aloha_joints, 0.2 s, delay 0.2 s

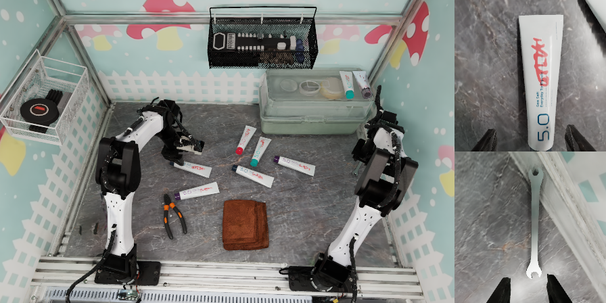R joints -26 123 97 -51 0 8, 415 -509 65, 20 -11 -97, -54 -84 -2, 34. L joints -12 126 103 -65 17 92, 415 174 63, -2 -27 -96, -98 22 -4, 55. Camera -167 -17 970, 56 2 -83, 3 -100 0
[-0.207, 2.200, 1.795, -1.136, 0.298, 1.609, 0.58, -0.455, 2.140, 1.698, -0.898, 0.006, 0.134, 0.36]

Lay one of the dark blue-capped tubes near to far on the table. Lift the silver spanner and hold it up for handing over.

[-0.201, 2.207, 1.804, -1.192, 0.292, 1.636, 0.59, -0.462, 2.163, 1.706, -0.922, 0.024, 0.143, 0.35]
